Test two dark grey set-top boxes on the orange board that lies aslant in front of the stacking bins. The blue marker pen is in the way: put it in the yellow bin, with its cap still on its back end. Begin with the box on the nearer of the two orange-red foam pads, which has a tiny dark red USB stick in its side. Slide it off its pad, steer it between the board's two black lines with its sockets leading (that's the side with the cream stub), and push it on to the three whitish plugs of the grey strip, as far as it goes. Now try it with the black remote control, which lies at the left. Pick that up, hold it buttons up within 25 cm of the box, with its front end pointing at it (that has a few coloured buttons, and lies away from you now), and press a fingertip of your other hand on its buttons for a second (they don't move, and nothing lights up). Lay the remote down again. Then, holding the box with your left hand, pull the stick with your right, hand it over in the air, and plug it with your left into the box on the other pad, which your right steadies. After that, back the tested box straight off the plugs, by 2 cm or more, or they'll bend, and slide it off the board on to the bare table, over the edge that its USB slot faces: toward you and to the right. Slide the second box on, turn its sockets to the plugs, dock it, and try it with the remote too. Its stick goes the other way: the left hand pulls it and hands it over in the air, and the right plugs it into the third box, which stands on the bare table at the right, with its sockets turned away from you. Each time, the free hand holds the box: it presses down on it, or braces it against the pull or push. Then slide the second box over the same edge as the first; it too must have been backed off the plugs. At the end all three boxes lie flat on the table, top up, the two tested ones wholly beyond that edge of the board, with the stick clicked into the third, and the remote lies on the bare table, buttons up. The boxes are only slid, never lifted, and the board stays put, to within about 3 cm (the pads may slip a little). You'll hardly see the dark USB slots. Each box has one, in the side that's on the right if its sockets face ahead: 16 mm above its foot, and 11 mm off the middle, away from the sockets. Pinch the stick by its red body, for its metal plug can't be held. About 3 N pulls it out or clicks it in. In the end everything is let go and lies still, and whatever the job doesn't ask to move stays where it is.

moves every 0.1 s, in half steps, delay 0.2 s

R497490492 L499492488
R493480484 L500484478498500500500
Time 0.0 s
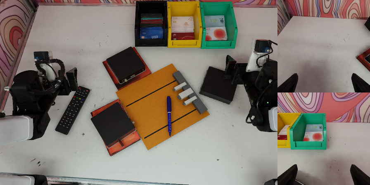C565 R576651352502532595600501498091 L427654345504543590600496498091

R485462461494500498500 L500468448492500501500
R476448442488500499500 L502454426488502499500
R460458425480504498500 L513458405482514501500
R451486415470508496500 L526480390474526504500
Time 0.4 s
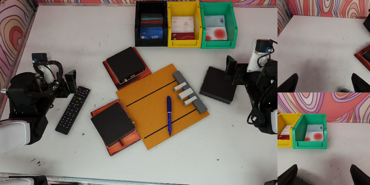C565 R574645349501532595600500499091 L427648339504543590600496498091

R437536408458512497500 L545518376465546509492
R431564405450514496500 L560540367459560511492
R425568407448514496500 L568550364457570515490
R425556411452516498500 L572548364459574515494
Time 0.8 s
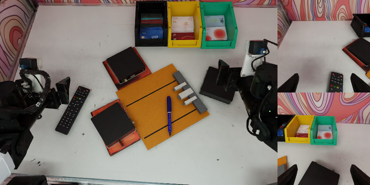C565 R560641336498542591600500502091 L431639325515547587599499483084

R427540415458518499500 L570534366463576517491
R428538417460520499500 L570516370469576514494
R430544419460520497500 L571500376475574512491
R430544419460520495500 L569498378477574510494
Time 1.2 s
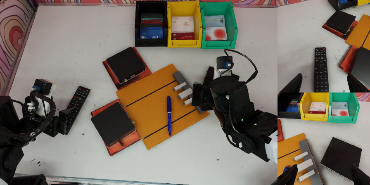C565 R541647323496561579600501504091 L439645306535563570588503452073

R436538427463518495500 L568502387479570510492
R441532432467516494500 L568504393481568509494
R456528443473516494500 L558514421486552505500
R464524451477514494500 L547522452492534503500
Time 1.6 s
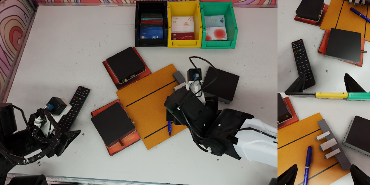C565 R525653312497575566600502502091 L448646291550572548568503426063

R481520461481512493500 L531524480496516498500
R492516469485510493500 L522530494496506498500
R502512478489506493500 L508516503
R509508483492504495500 L503504508
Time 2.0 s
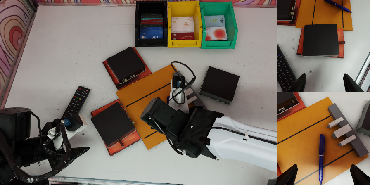C565 R518655307500580560600502498091 L455650285556575536554500416062

R511504489494504494500 L503498508
R509504491496502494500 L502500504
R510502493498502494500
R508502495498502494500
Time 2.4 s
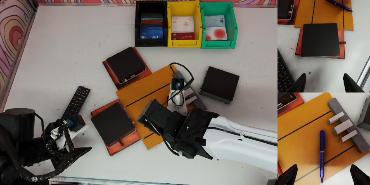C565 R518656306501582558600501497091 L455651286555574538555501417062

R506502496498502494500
R504502498
R504502498
R504500500
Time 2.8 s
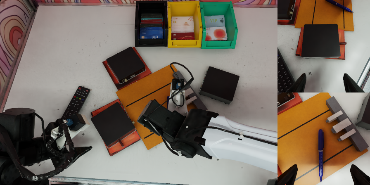C565 R518656305502582557600500496091 L455651286556574538556500417062

hold
hold
hold
hold
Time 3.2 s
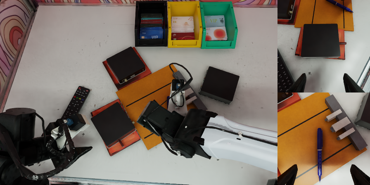C565 R519656305503583556600499496091 L455651286556574537556500417062

R498512502 L502510506504500498500
R500524502 L505522512506500496500
R491536513 L510536523513500489500
R484542521 L513538533519500485500
R488548521502500502460 L517542533519502483500
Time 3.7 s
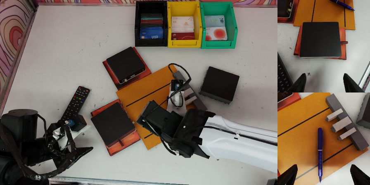C565 R518658305503583556600498496091 L455655286556574538556500417062

R491546517502500502460 L518540531517502481500
R497540512502498504465 L518524525515502481500
R503544508502500502486 L516510523515502483500
R508542505502500500493 L512488523515502487500
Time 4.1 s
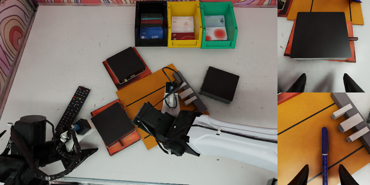C565 R515665307503583556600499496046 L456667287559571539556498417062

R506536506 L511482519513502489500
R506522506 L509482513509502491500
R506514506 L507486508506502494500
R510510503 L506488504504502494500
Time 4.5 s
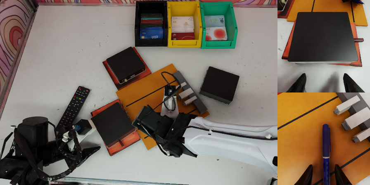C565 R515670307503582557600499496039 L457667290561567542556501417062

R512510501 L506490502502502494500
R514510501 L504492502
R514510501 L502494502
R512508501 L502496502
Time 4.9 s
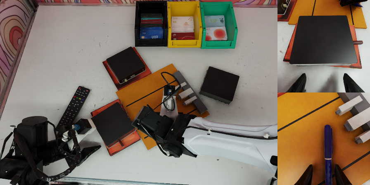C565 R514670307502582557600500496039 L457666290563565542556500417062

R508504501
R508504501
R508504499
R508504499
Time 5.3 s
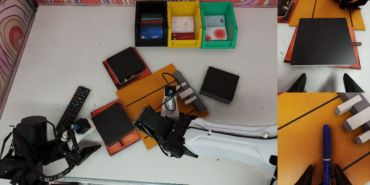C565 R515670308502582558600500497039 L458666290564564543556500417062

R508504497
R506504498
R506504498
R506504498
R506504498
R506504496
R506504496498500498462
R506504496498500498462
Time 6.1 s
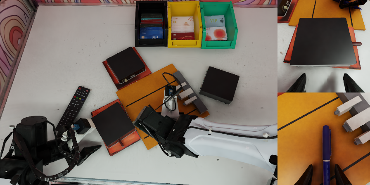C565 R515670308502582558600500497039 L458666290564564542556500417062

R504502496498500498484
R504502496498498498491
R504502496498500498491
R504502496498500498491
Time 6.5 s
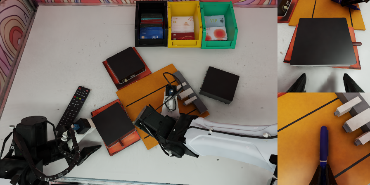C565 R515670308502581558600500496010 L458666290564564542556500417062

R506486496
R508468493496500496491
R506430502498500498491
R497394514
R488382553505496510491
R487384587511494513491
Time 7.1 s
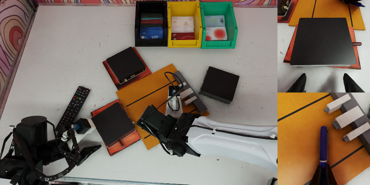C565 R521667306509584554600492496010 L458666290564564542556500417062

R501416618511494511491
R504440634511492509491
R499450648513490511491
R490456659515488513491
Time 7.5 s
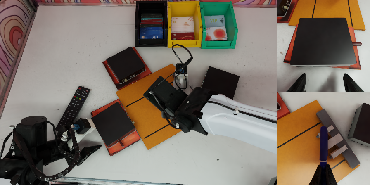C565 R526656321511583554599492492010 L458666290564564542556500417062

R486456665519488515491
R483448672521488516491
R483442676523488516491
R485440678525488516491
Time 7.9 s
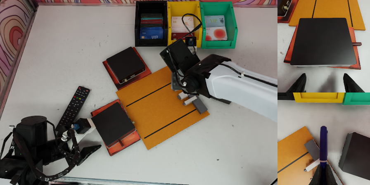C565 R533656342512584553599491491010 L458666290564564542556500417062

R487446675525488514491
R489452673525488514491
R484468666523490512491
R480482654521490510491
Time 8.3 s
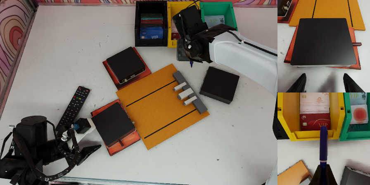C565 R537654367510582556599494492010 L458666290564564542556500417062

R474492628517490511491
R470494611517490509491
R470484584517492509491
R471474570517494509491
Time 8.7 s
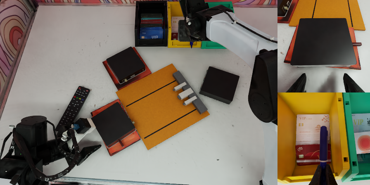C565 R539659385508582557600495493010 L458666290564564543556500417062

R472474548515494509491
R475474538515494509491
R476472530515496509491
R474470530515496509491
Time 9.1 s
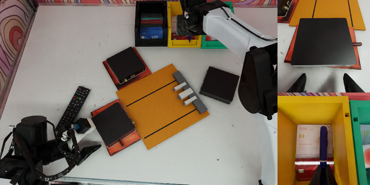C565 R538660390507581558600495494010 L458666290564564543556500417062

R474468530515496509491
R474468530515496509491
R478468528515496509491
R482470523515498507491
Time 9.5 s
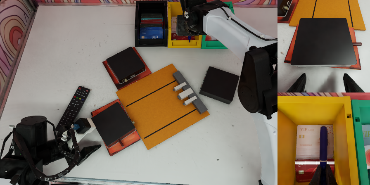C565 R537660391506581558600496495010 L458666290564564543556500417062

R485476519512498505491
R489480513508500503491
R495484508506500502491
R498490504
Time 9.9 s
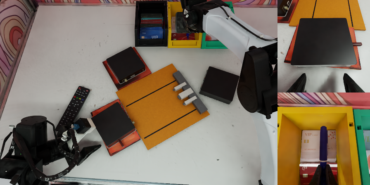C565 R536658394504579562600499495010 L458666290564564543556500417062

hold
hold
hold
hold
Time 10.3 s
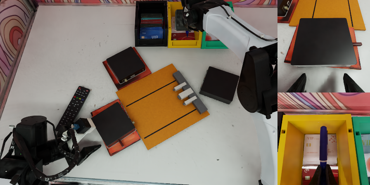C565 R536656395503577563600500495010 L458666290564564543556500417062

R500502496
hold
R500502496
R500502496
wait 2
R502508496
R502514498
R502520500
R500520504
R498520506
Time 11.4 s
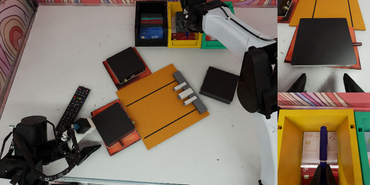C565 R536659394504579562600499496010 L458666290564564543556500417062

R500520506
R500520504500500500525 L504500506500500504500
R502520500498500500525 L511502513498500506500
R502518498498500500519 L515498519500504502500
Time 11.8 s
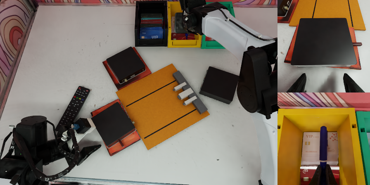C565 R535660394503577564600500496015 L458666291563565543556500417062

R502516498 L516492525504506498500
R502514500 L519484533511510491500
R500508502 L525476536519514485500
R500492496 L533472542524520478500
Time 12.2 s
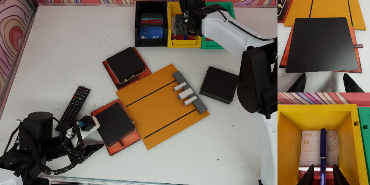C565 R536661394503578563600499496034 L460667292563567538554498416062

R499480488 L542464547532526472500
R500446468 L547466541530528470500
R498408450 L551468536528528472500
R500500500500500500500 L500500500500500500500
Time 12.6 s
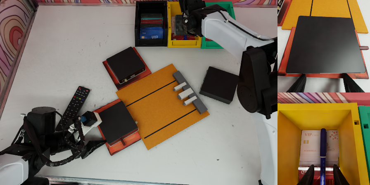C565 R536662393504579562600499496034 L462669295570563534550492414062

R500500500500500500500 L500500500500500500500
R504524506 L491494491
R506524494494500498500 L491496491
R508516495 L491496491
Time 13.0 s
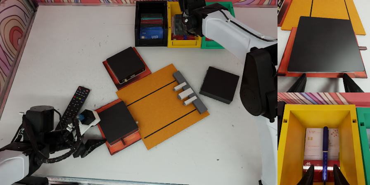C565 R535659391503578562600499497034 L462669295571562534550491414061

R508516495 L495502488
R508516495 L497506486
R506514496 L499506486
R504512496 L501504488
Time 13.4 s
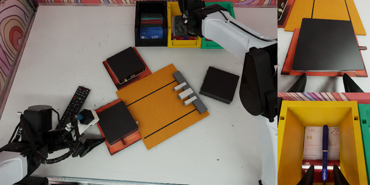C565 R535659391503578562600499497034 L461668295570563535550492414061

R504510498 L501502490
R504510498 L501502492
R504510498 L502500494
R504508498 L502500496
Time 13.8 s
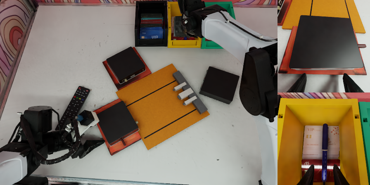C565 R535660391503579562600499497034 L460668294570564534549492413061

R504506500 L502500496
L502500496
hold
hold
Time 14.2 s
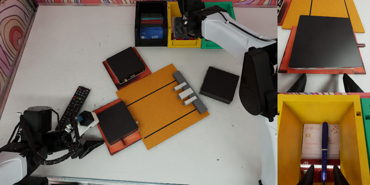C565 R535661390503579561600499497034 L460668294570563533549492413061

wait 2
R497482492
R497466486
R497432466500500502500
R494396448500500504500
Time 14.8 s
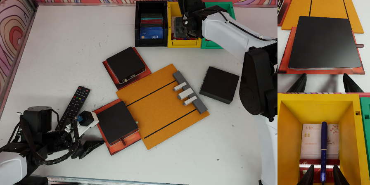C565 R535661390503580560600498497034 L461668294570563533549492413061

R486382415498500524500
R472376392497502544500
R460400365495500561491 L504496498504500502500
R451428355491500573491 L506490498510502503500
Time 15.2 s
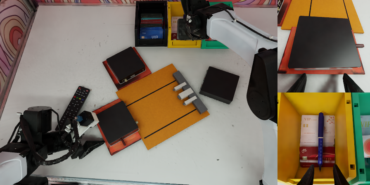C565 R537654379499583555600504496034 L461668294570563533549491413061

R447448354490500577489 L508484501514502501500
R445450360490502579494 L510488503512502501500
R446444368492502581492 L511492509508502497500
R448438372494502583494 L513490517510504493500
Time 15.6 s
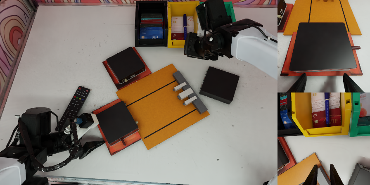C565 R534651352475585546594533491020 L462666293572560536547497412061

R450438371494504581492 L514488523509504491500
R454440371494504581495 L520486525509506489500
R459444379494504575495 L524484524511510489500
R461450385493502571500 L526480526511510489500
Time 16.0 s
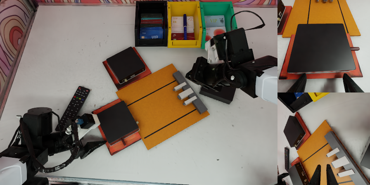C565 R530649328448576540577562483009 L463667294573559535545497411061

R463452403497500562500 L530476528513512489500
R466456416498498554500 L534474531513514491500
R467456440501496544496 L537472533513514491500
R471456458503496536500 L539470535513514491500
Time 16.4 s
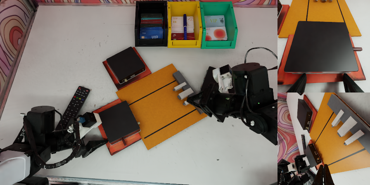C565 R528647309431561538556579475004 L464668295575558533543495410061

R476460480506496526500 L539472533514512493500
R479466492507496517500 L538474531512512493500
R484470497507496512500 L538474531512510493500
R486474497509496509500 L534478529510508495500
